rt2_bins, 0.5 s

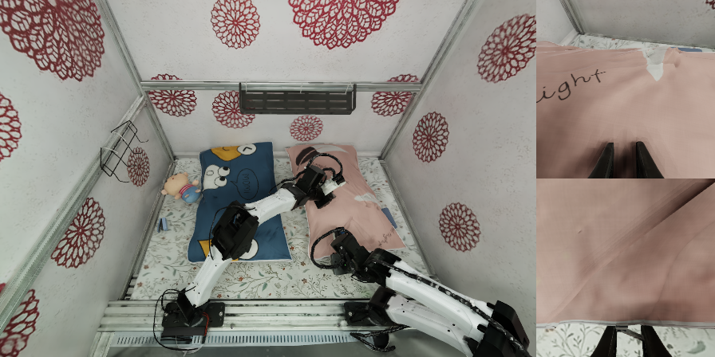R 162 -195 70, 41 11 -91, 15 -99 -5, 21. L 399 -199 153, 34 -77 -55, -94 -32 -12, 20. Camera -127 64 892, 64 -1 -77, -1 -100 1

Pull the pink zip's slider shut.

0 124 169 130 127 130 129 206 128 128 128 128 128 128 201
